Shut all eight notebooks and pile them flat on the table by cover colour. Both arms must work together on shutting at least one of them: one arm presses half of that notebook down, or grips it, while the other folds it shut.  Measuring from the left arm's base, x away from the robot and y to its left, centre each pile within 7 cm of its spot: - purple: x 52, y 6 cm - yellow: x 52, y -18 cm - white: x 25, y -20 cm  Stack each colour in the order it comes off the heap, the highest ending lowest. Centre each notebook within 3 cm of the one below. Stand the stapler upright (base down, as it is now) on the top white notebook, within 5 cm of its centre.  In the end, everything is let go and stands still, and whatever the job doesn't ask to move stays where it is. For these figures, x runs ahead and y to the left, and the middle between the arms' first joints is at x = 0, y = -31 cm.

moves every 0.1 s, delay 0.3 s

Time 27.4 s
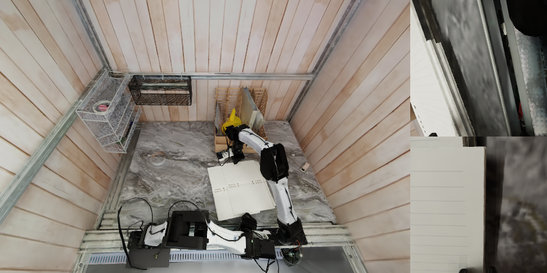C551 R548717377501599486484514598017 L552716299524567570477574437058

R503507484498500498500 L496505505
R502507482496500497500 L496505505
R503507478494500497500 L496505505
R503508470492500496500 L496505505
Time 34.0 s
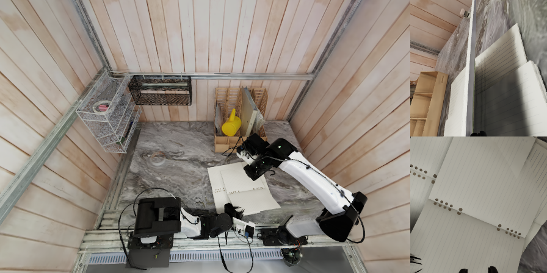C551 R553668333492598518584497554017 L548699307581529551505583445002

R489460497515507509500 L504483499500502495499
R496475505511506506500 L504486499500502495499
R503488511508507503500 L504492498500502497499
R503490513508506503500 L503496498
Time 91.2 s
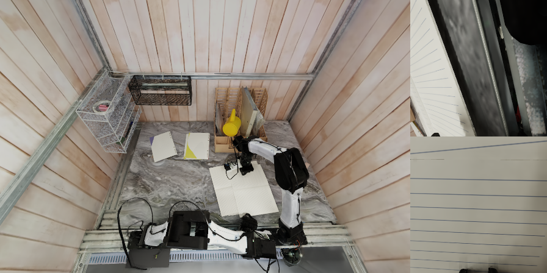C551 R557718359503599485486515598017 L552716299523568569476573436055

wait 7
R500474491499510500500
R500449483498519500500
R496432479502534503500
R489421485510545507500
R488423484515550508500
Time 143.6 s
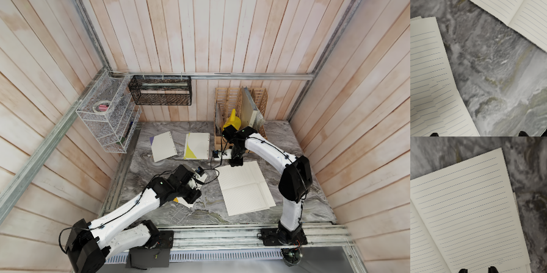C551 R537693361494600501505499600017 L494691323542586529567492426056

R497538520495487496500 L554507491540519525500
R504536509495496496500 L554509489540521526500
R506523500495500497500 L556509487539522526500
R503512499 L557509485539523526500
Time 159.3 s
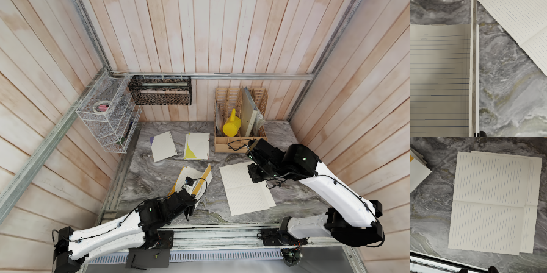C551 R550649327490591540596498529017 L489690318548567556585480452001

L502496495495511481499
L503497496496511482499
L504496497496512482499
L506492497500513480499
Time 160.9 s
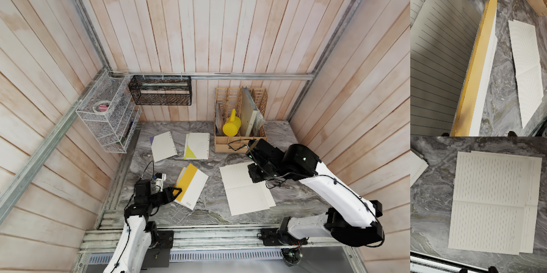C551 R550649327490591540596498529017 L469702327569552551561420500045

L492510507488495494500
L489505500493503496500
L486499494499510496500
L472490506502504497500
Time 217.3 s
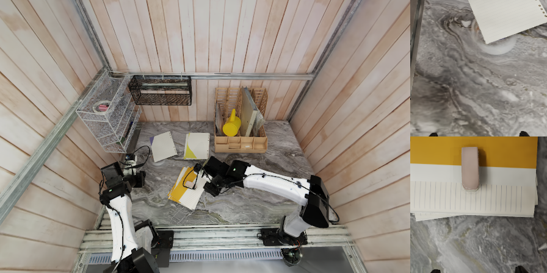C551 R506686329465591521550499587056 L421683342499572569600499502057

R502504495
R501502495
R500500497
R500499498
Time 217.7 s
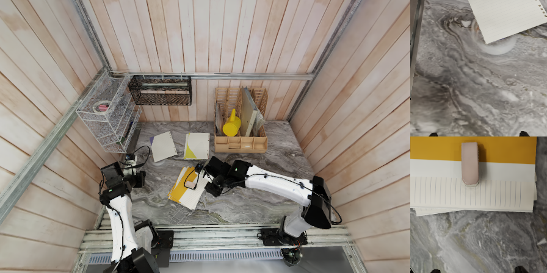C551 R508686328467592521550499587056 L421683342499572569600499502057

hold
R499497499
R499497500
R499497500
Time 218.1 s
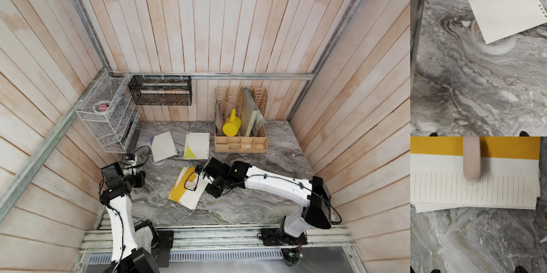C551 R508687327468592520549499587056 L421683342499572569600499502057

R499497500
R499497500
R499498500
hold
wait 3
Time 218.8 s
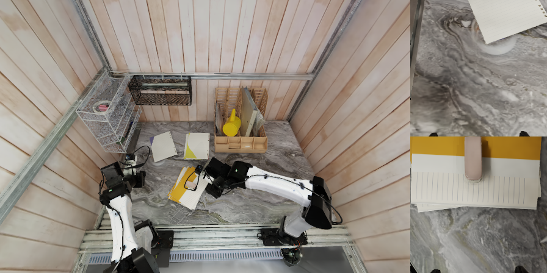C551 R508686327467592520549499587056 L421683342499572569600499502057

hold
hold
hold
hold
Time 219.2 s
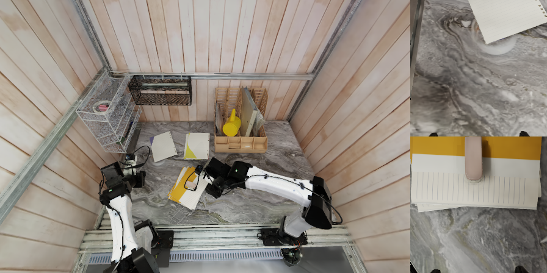C551 R508686327467592520549499587056 L421683342499572569600499502057

hold
hold
hold
hold
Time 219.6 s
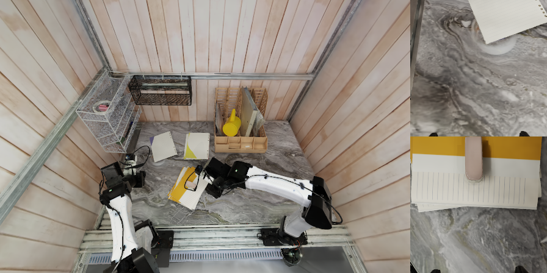C551 R508686327467592520549499587056 L421683342499572569600499502057

hold
hold
hold
hold
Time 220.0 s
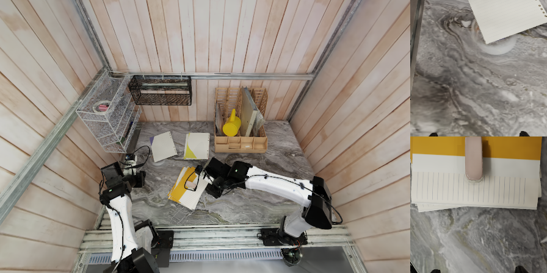C551 R508686327467592520549499587056 L421683342499572569600499502057

done
